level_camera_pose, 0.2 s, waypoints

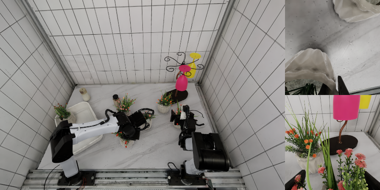R 219 746 492, -5 19 98, 100 5 4, 93. L -83 773 332, 10 99 12, 98 -8 -15, 12. Camera 862, -3 76 65, 100 4 0
R555686373495519598600505504093 L479693333510599512598492485012

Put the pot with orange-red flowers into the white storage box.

L481689334513598515598489484000
